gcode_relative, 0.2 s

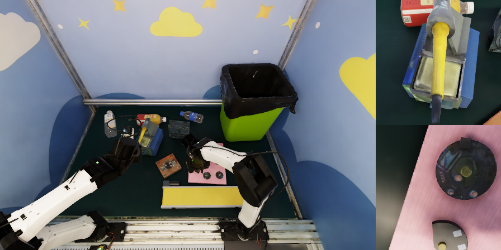R 275 -109 52, 13 4 -99, 29 -96 0, 51. L 298 172 218, 81 -3 -59, -5 -100 -1, 46. Camera -121 -53 879, 64 -2 -77, -1 -100 1

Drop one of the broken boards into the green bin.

T1 G91 G1 X0.9 Y-1.0 Z-6.4 A-0.4 B0.2 C0.7 S52.2
T2 G91 G1 X0.0 Y0.0 Z0.0 A0.0 B0.0 C0.0 S44.6
